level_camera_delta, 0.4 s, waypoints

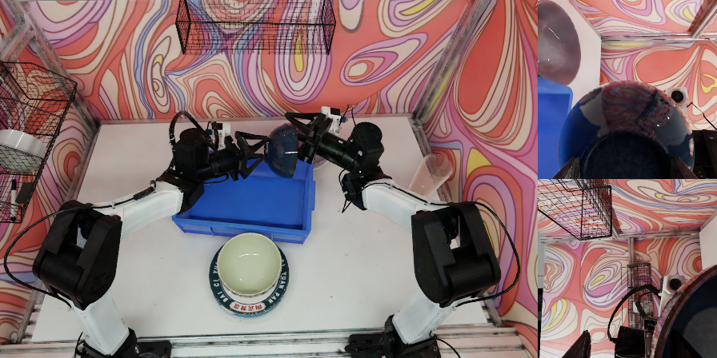R 42 553 523, -85 -10 51, -13 99 -3, 55. L -20 625 512, 85 16 50, 16 -99 5, 63. Camera 848, 0 83 56, 100 0 0

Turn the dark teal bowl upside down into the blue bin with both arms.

R501509501500501499501 L498494495503501502459
